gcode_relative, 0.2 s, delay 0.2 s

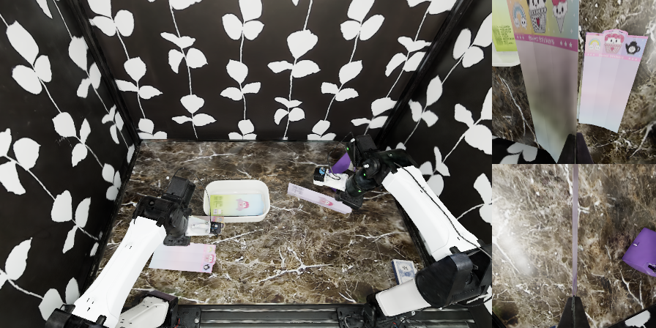R 296 -216 212, 20 15 -97, 91 -41 12, 0. L 210 259 160, 26 1 -97, -96 3 -26, 3. Camera -119 87 878, 64 -2 -77, -1 -100 2

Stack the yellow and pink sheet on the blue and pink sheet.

T2 G91 G1 X-13.5 Y14.1 Z-14.3 A-0.1 B-2.1 C-0.1 S0.0
